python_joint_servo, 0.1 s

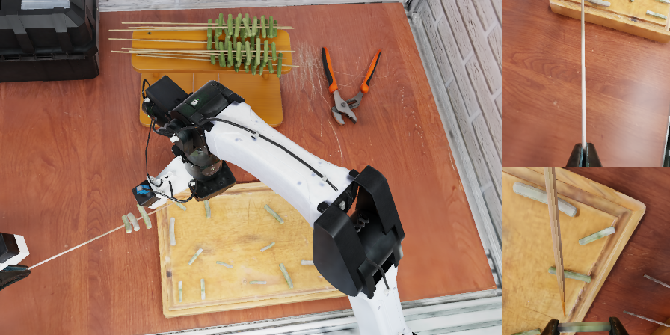R joints 44 124 109 -76 1 -74, 304 -15 96, -1 -1 -100, 89 46 -1, 34. L joints 35 61 34 -71 44 102, 158 268 104, 30 -63 -71, -90 -43 0, 1. Camera -4 -5 872, 40 -11 -91, -5 -99 10
right.servo_j([0.773, 2.160, 1.905, -1.320, 0.013, -1.285])
right.gripper.move(0.034)
left.servo_j([0.608, 1.060, 0.585, -1.241, 0.776, 1.787])
left.gripper.move(0.001)

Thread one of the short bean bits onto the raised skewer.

right.servo_j([0.806, 2.160, 1.957, -1.373, 0.009, -1.236])
right.gripper.move(0.031)
left.gripper.move(0.000)
